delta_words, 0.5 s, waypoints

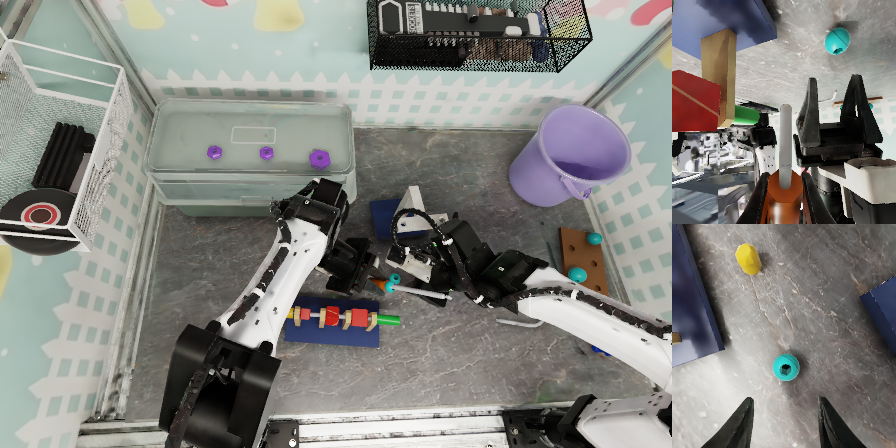R 208 695 179, -40 90 17, 39 -1 92, 45. L 122 603 144, 77 58 -28, 39 -8 92, 18. Camera 750, 6 91 40, 100 -7 0

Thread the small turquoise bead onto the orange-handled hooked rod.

R left 6 down 2 away 3 tipaway 0 open 1 L left 1 down 1 tipaway 0 close 18
